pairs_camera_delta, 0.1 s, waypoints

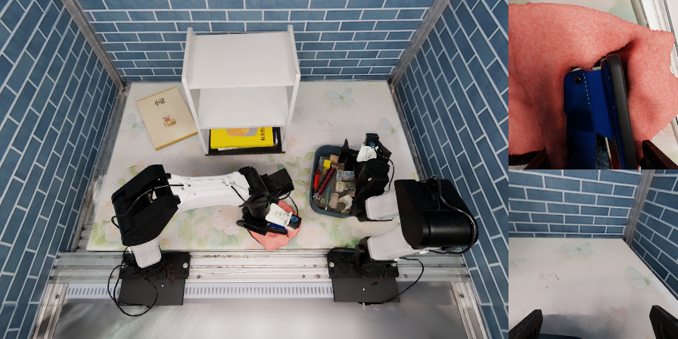R 348 -82 853, 19 -79 59, 98 9 -19, 93. L 34 160 824, 18 53 83, -39 81 -43, 69. Camera 845, 0 -46 -89

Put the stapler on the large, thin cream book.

L: position x=-4 y=+4 z=+5 rotation rx=-0.3 ry=-0.7 rz=-0.8 grip=-14
